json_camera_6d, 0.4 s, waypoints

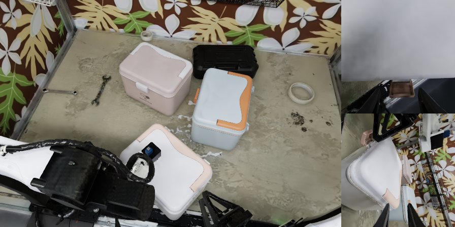R 79 194 550, -55 -59 59, 19 -78 -60, 30. L -82 174 585, 27 23 93, 72 60 -36, 56. Camera 755, 0 -53 -85
{"right": {"position": [0.079, 0.194, 0.550], "rotation": [-0.810, 0.220, -0.544, 0.192, -0.776, -0.600], "gripper": 0.030}, "left": {"position": [-0.082, 0.174, 0.585], "rotation": [0.643, -0.766, 0.003, 0.716, 0.599, -0.358], "gripper": 0.056}}

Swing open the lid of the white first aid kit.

{"right": {"position": [0.079, 0.189, 0.540], "rotation": [-0.801, 0.195, -0.566, 0.232, -0.770, -0.594], "gripper": 0.030}, "left": {"position": [-0.082, 0.175, 0.586], "rotation": [0.646, -0.763, 0.006, 0.714, 0.602, -0.358], "gripper": 0.056}}
